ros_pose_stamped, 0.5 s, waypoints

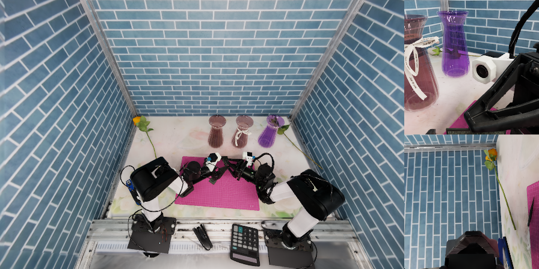R 284 -21 155, 48 88 -2, -2 -1 -100, 35. L 285 -6 154, 57 -82 -2, -82 -57 1, 55. Camera -149 59 887, 63 7 -77, 10 -99 0
right_pose: {position: {x: 0.2840, y: -0.0207, z: 0.1553}, orientation: {x: -0.690, y: 0.182, z: -0.168, w: 0.680}}
right_gripper: {position: 0.0351}
left_pose: {position: {x: 0.2848, y: -0.0056, z: 0.1539}, orientation: {x: 0.635, y: -0.328, z: 0.619, w: 0.326}}
left_gripper: {position: 0.0547}

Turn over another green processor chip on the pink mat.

right_gripper: {position: 0.0000}
left_pose: {position: {x: 0.2835, y: -0.0066, z: 0.1540}, orientation: {x: 0.634, y: -0.330, z: 0.617, w: 0.330}}
left_gripper: {position: 0.0000}
